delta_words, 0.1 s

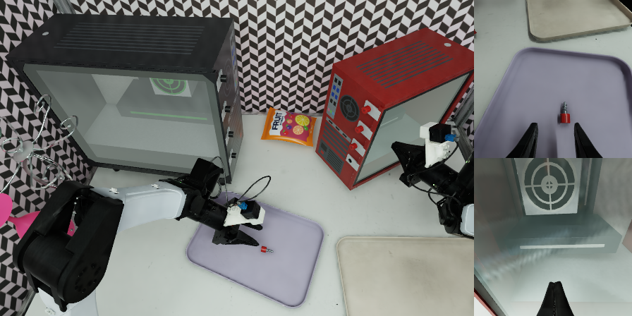R 344 574 471, -46 11 88, 89 2 46, 0. L -7 671 302, 80 57 -19, -24 1 -97, 38. Camera 725, -6 78 62, 100 8 0

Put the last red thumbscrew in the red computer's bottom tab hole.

R right 0 L left 3 down 6 near 11 tipnear 1 cw 1 tipleft 1 close 1
